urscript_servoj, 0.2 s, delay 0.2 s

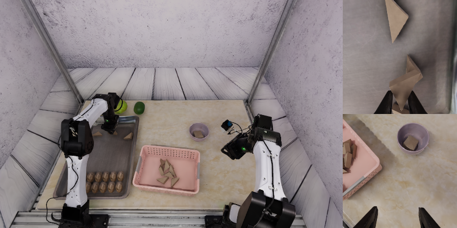R joints -19 70 64 -65 -29 -54, 266 -312 190, 43 37 -82, 64 -77 -1, 54. L joints -6 134 117 -75 -7 -89, 453 277 58, 1 13 -99, 99 -13 0, 18. Camera -166 -79 887, 67 2 -74, 1 -100 -2
servoj([-0.3300, 1.2215, 1.1139, -1.1353, -0.5039, -0.9429]) # right
rq_move(94) # right
servoj([-0.1090, 2.3320, 2.0506, -1.3051, -0.1236, -1.5580]) # left
rq_move(201) # left

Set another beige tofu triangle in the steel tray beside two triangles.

rq_move(91) # right
servoj([-0.1050, 2.3444, 2.0388, -1.3439, -0.1467, -1.6328]) # left
rq_move(207) # left
